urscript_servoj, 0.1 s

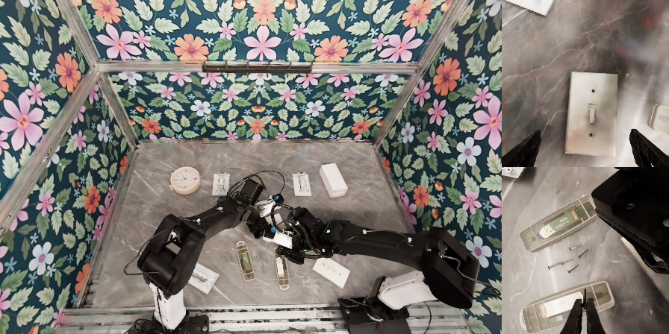R joints 48 83 42 -20 -14 -18, 189 -36 73, 14 51 -85, 94 -34 -5, 5. L joints -40 105 65 -20 17 29, 307 0 72, 20 -50 -84, -95 -31 -4, 87. Camera -108 106 923, 61 -8 -79, -11 -99 2
servoj([0.8356, 1.4469, 0.7284, -0.3437, -0.2424, -0.3115]) # right
rq_move(241) # right
servoj([-0.6912, 1.8305, 1.1378, -0.3574, 0.2892, 0.4985]) # left
rq_move(13) # left

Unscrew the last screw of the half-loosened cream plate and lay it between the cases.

servoj([0.8568, 1.5346, 0.6884, -0.1164, -0.2686, -0.3191]) # right
rq_move(255) # right
servoj([-0.6816, 1.8699, 1.1779, -0.4515, 0.3276, 0.5696]) # left
rq_move(15) # left
